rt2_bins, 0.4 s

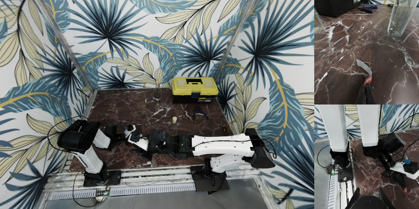R 89 97 235, 21 85 -48, 97 -24 -2, 27. L 252 120 34, 31 -87 -38, -94 -34 0, 1. Camera -118 2 813, 63 -3 -78, -5 -100 0

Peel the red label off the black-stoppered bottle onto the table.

0 127 126 120 121 129 128 255 128 128 128 128 129 128 255
